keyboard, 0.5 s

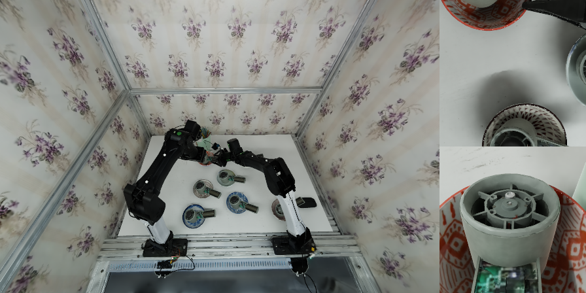R -31 818 596, -79 54 28, 33 0 94, 49. L -109 649 472, 16 94 29, 97 -9 -24, 59. Camera 896, 0 76 65, 100 -1 0

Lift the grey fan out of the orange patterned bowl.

-
